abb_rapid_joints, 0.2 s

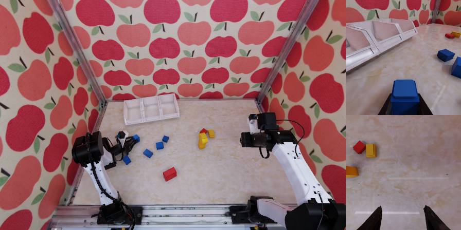R joints -2 67 61 -54 -1 0, 286 -308 186, 49 0 -87, -2 -100 -1, 59. L joints 22 124 35 64 65 22, 396 295 33, 68 -71 -18, -72 -70 2, 31. Camera -126 43 883, 64 2 -77, 0 -100 -2
T_ROB_R: MoveAbsJ [-1.7,66.9,60.5,-54.2,-0.9,-0.1], vmax, fine, tool0;
T_ROB_R: g_MoveTo 59.0;
T_ROB_L: MoveAbsJ [21.9,124.3,35.5,64.2,65.3,21.7], vmax, fine, tool0;
T_ROB_L: g_MoveTo 30.7;

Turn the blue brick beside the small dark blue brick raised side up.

T_ROB_R: g_MoveTo 59.6;
T_ROB_L: MoveAbsJ [22.0,124.5,35.5,64.5,65.6,21.7], vmax, fine, tool0;
T_ROB_L: g_MoveTo 18.8;
